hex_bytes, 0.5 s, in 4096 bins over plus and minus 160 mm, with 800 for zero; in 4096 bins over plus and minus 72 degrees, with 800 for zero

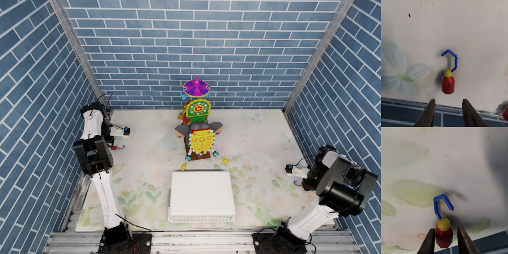R 571 862 358, 13 99 -7, 54 -1 84, 28. L -410 824 572, 0 100 1, 20 1 -98, 35. Camera 882, 1 77 64, 100 -1 0

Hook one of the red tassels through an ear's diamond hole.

8907C27FF81D7287B8B588008008008008008009DF
